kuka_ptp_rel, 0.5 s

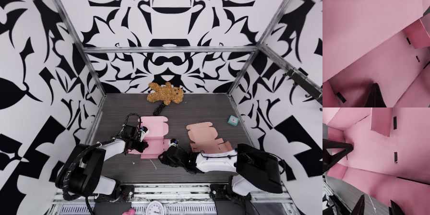R joints 65 97 39 11 2 75, 173 54 33, 31 60 -74, -7 -76 -65, 36. L joints -15 87 31 -9 29 8, 256 153 16, 22 -57 -80, -52 -75 39, 0. Camera -48 65 802, 62 -1 -78, -1 -100 0

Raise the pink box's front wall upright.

R: PTP_REL {A1 -0.19, A2 0.08, A3 0.08, A4 -0.15, A5 0.02, A6 0.15}
R: GRIP(36.2)
L: PTP_REL {A1 0.01, A2 0.02, A3 0.20, A4 -0.28, A5 -0.10, A6 0.04}
